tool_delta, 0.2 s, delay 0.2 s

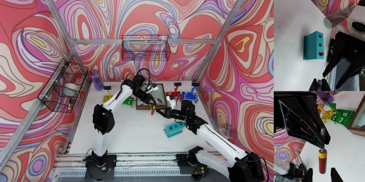R 138 660 379, -86 30 41, 48 75 45, 26. L 113 645 425, 80 54 -26, 25 -69 -68, 5. Camera 885, -1 77 64, 100 1 0

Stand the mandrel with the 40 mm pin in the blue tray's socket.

R500500500500499500501 L496498502500499499495
